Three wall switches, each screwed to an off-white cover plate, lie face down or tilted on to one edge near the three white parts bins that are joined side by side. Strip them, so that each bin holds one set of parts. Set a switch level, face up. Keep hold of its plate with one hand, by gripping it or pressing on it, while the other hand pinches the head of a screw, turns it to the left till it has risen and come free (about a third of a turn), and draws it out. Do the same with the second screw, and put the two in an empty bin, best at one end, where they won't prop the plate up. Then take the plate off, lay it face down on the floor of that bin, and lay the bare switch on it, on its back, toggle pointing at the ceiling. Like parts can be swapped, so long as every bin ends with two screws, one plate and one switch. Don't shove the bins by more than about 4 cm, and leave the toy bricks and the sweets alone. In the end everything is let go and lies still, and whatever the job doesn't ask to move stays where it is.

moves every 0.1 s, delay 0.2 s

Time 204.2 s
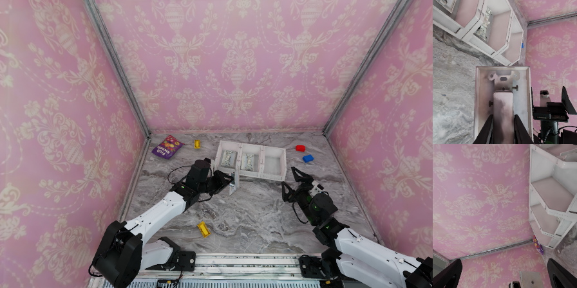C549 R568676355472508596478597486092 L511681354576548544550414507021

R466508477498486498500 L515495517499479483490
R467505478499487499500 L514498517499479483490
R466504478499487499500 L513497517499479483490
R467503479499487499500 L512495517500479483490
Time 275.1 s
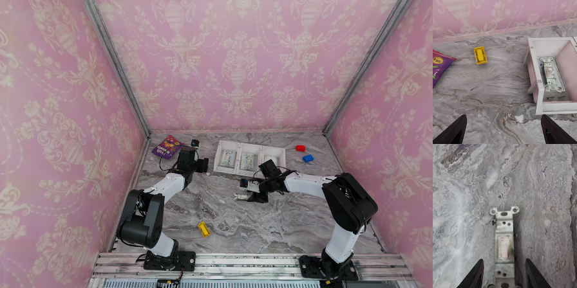C549 R530719352442581506509499600044 L473693392519558579597501476080

R496510501
R497508501498500498500
R499506502
R500504502
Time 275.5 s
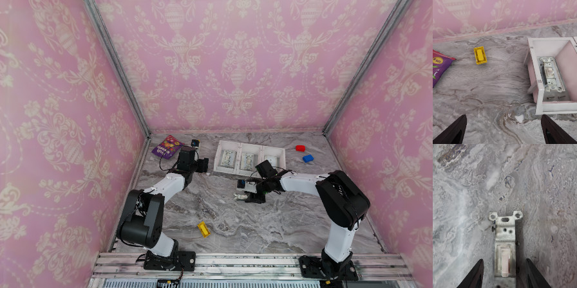C549 R528722352443582504508501600044 L473693392519558579597501476080

R501503500
R502502500
R502502500
R502502500
R501502500500501500460
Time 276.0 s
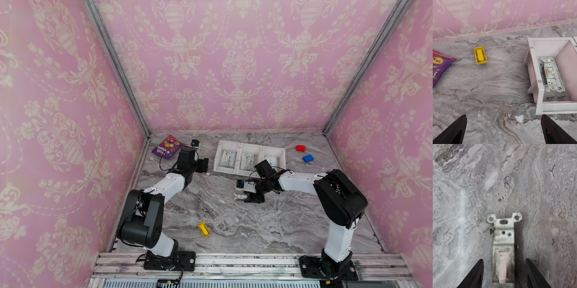C549 R528723352443582503507501600044 L473693392519558579597501476080

R501502501500501500460
R501501501500501500478
R501501501500501500479
R501501500500501500479
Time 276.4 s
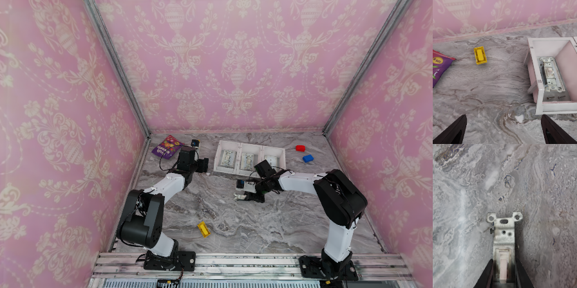C549 R528723352443582503507502600022 L473693392519558579597501476080

R501501500500501500479
R501499500
R501496500
R501494500
R501492500
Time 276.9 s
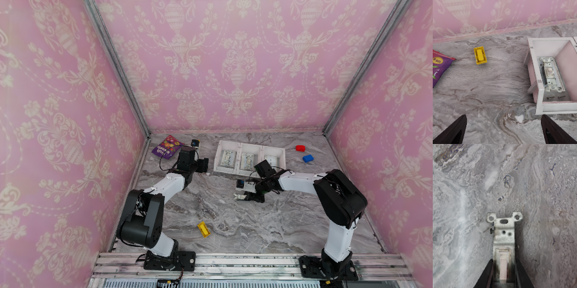C549 R528723352443582503508502600022 L473693392519558579597501476080

R501492500
R501492500
R501492500
R501492500
R501492500
R501492501
R499493502
R498493504
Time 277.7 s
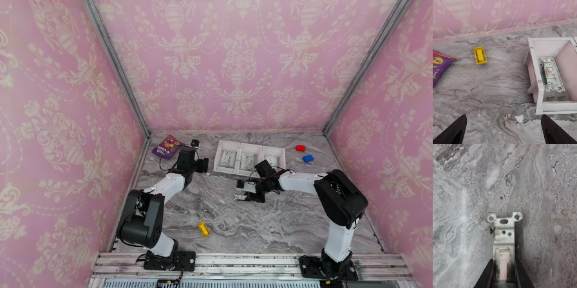C549 R529722351445583502508504600022 L473693392519558579597501476080

R497495504
R498496504
R498497503
R498498502
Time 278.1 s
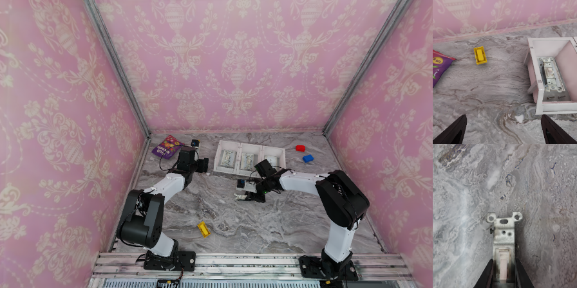C549 R528721352444583502508503600022 L473693392519558579597501476080

R498498502
R498499501
R499499502
hold
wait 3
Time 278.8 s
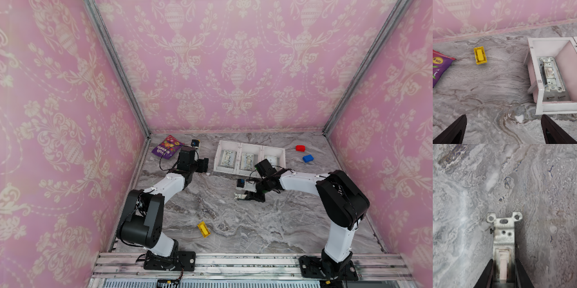C549 R528721352444583503508502600022 L473693392519558579597501476080

R500494499
R500488499500501500490
R504479499500506500490
R509473499499511500490
R516474498498519499490
R521480497496524499490
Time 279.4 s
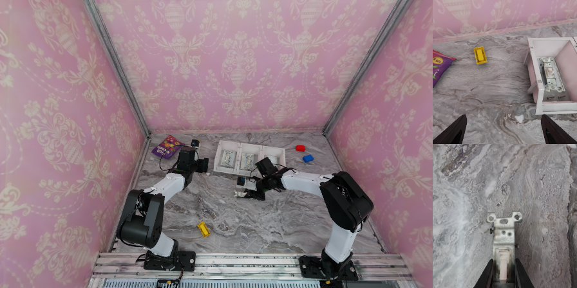C549 R528715353442581507510499599022 L473693392519558579597501476080

R525489495494528498490
R527494498494530498490
R526495502495531498490
R526494505496531499490
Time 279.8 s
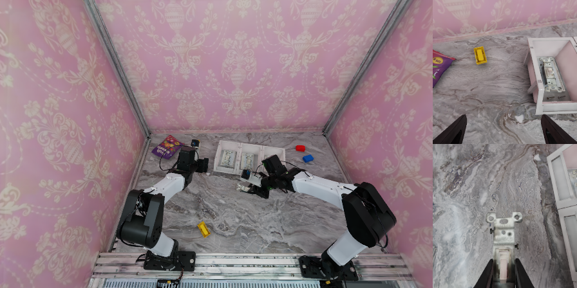C549 R532704353443579521533499594022 L473693392519558579597501476080

R525494509497531499490
R526495511497532499490
R527498513497532499490
R528501513497532499490
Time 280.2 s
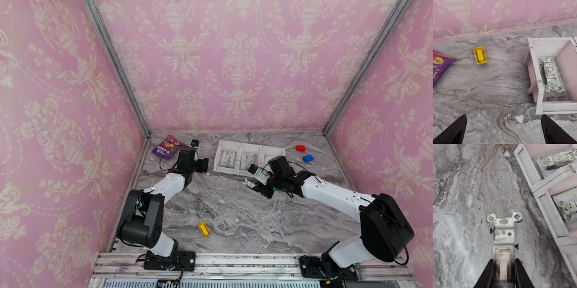C549 R538698356450579535558500582022 L473693392519558579597501476080

R529504515497533499490
R530505517497533499490
R531506521498533499490
R532506524498533499490
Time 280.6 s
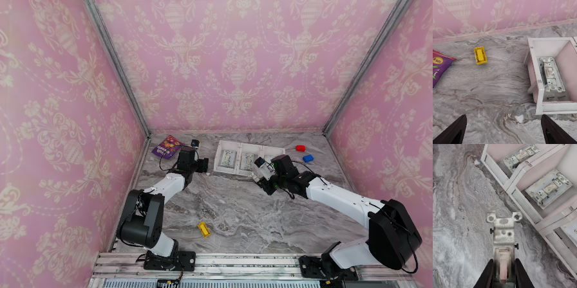C549 R544695360459578547578502563022 L473693392519558579597501476080

R532506528499533499490
R531506531500534499490
R530509534500533499490
R530512534500533499490
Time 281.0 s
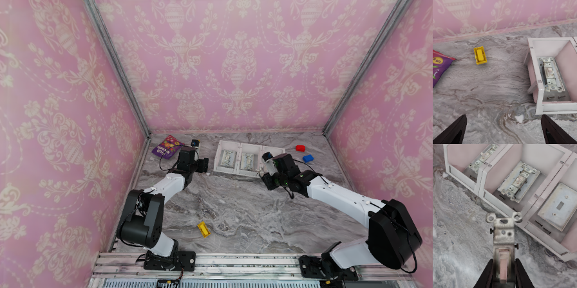C549 R551694366473578556592504538022 L473693392519558579597501476080

R531513536500533499490
R531513537501534499490
R530514538501532499490
R530516537501531498490
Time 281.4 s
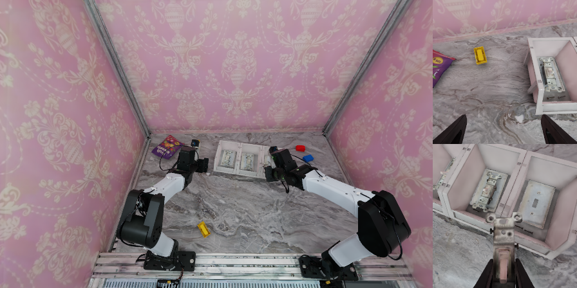C549 R558697376489579560599506510022 L473693392519558579597501476080

R526520535500524498490
R523523530500517497490
R518521521500512497490
R514519518501508497490
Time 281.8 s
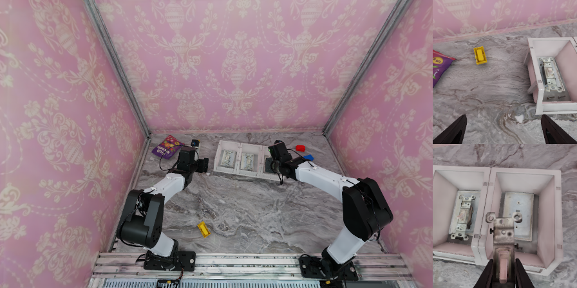C549 R563699385501579562599507490022 L473693392519558579597501476080

R511516519502506497490
R509514520502505497490
R509514518502504497490
R509514515501503497490
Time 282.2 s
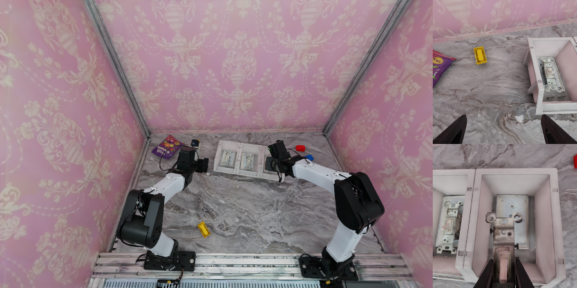C549 R565704390504580561599507485022 L473693392519558579597501476080

R508512512501503497490
R507512512501503497490
R506513512501502497490
R506514513501502496490
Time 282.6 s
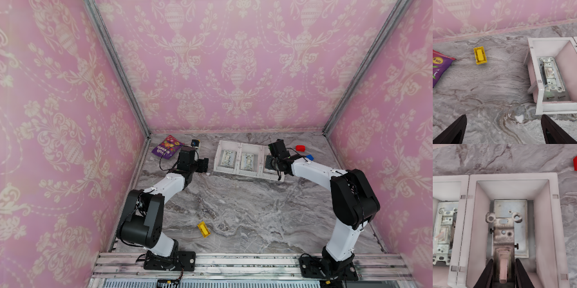C549 R566705392505579561598507483022 L473693392519558579597501476080

R507514511500502496490
R507512509500502496490
R507510507500502497490
R506509506500502497490
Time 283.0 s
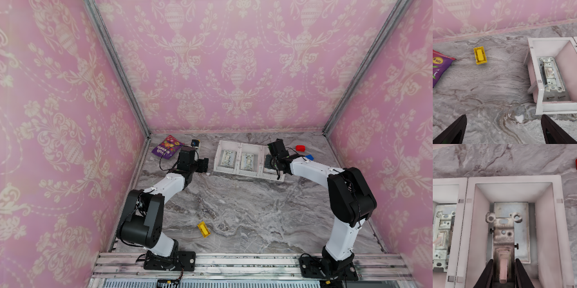C549 R567707394505579561598507483022 L473693392519558579597501476080

R506510506500502497490
R506510505500501497490
R506509504500501497490
R505505502500501497490
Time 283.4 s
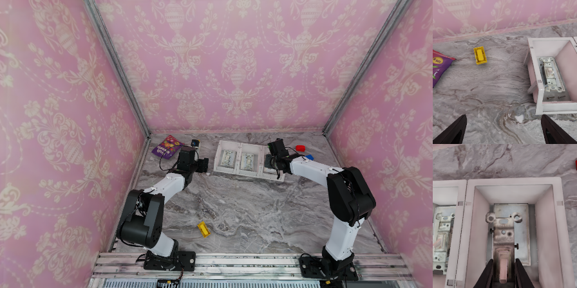C549 R567708395506579561598507482022 L473693392519558579597501476080

R504502501
R502501500
hold
hold
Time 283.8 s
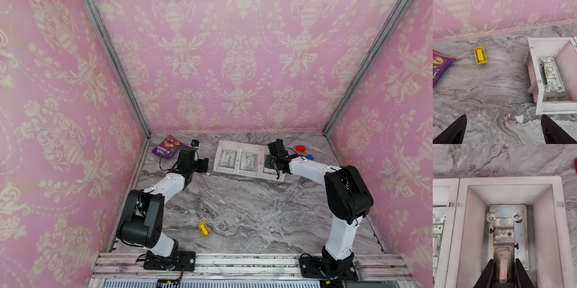C549 R568709396508579561598505482022 L473693392519558579597501476080

hold
hold
hold
hold
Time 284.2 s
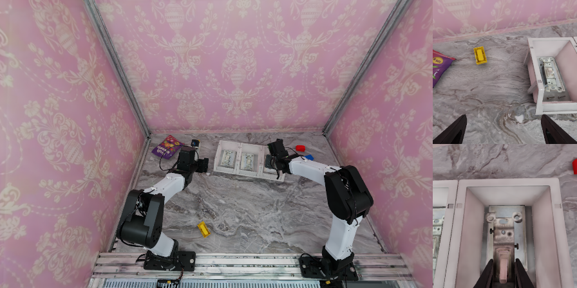C549 R568709396508579561598504481022 L473693392519558579597501476080

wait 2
R500504500
R501508501499500499490
R502515503497500499490
R503521505496500498490
R504522507496501498490
R504519510497501498490
R503512510498501499490
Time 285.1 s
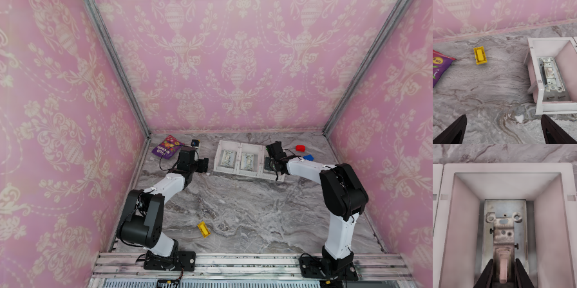C549 R569717396510582557598501481022 L473693392519558579597501476080

R503507510
R502503507
R503503505499501500490
R502503503
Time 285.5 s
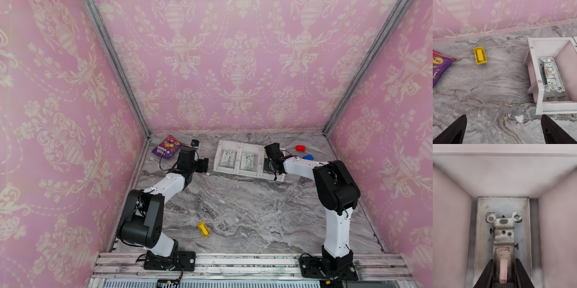C549 R569720398511582556598499481022 L473693392519558579597501476080

R502503501
R503503499
R503503498
R503503498498500499514
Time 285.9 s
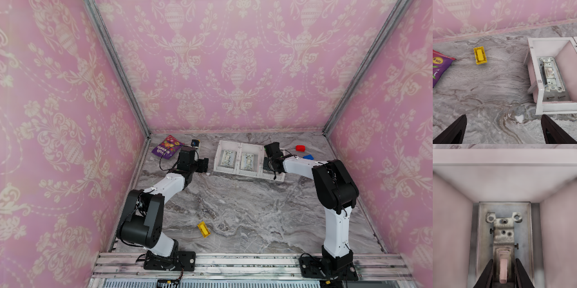C549 R569720400511582556598500481022 L473693392519558579597501476080

R503503498498500499508
R503503497498500499507
R501502497
R500501498
R500501498
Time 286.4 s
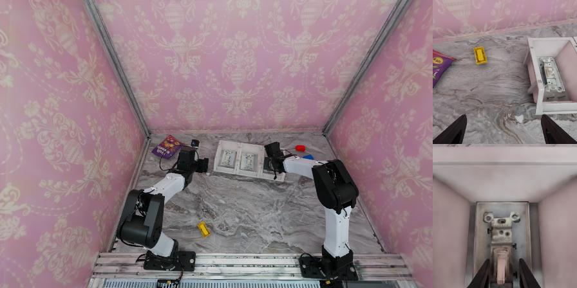C549 R570721400512582555598499480030 L473693392519558579597501476080

hold
hold
hold
R500497497
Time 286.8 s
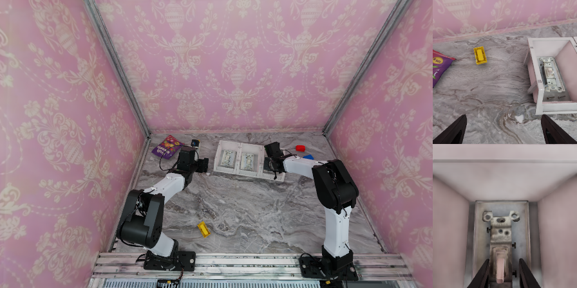C549 R570721399512583555598499480030 L473693392519558579597501476080

R499493495
R498484491
R497476486
R497465478
R494454473
R493450463503501502510
R493453454502501502510
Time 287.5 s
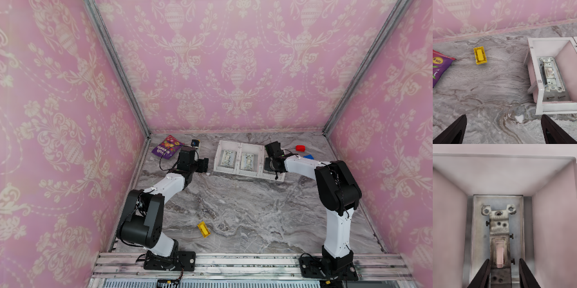C549 R570717396513584553598497481030 L473693392519558579597501476080

R503464450501502501525
R510473452500502501520
R514481459500503501510
R516486465500503501511
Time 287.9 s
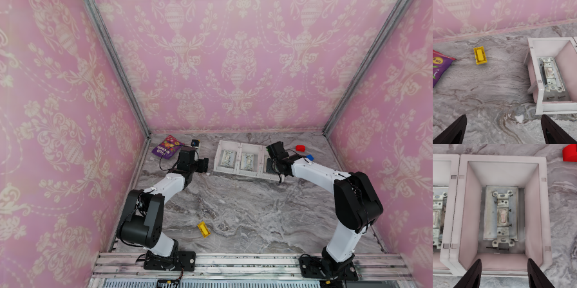C549 R569703382512583555598498482058 L473693392519558579597501476080

R514488470501502501511
R513490473501502501506
R511490478
R509491482
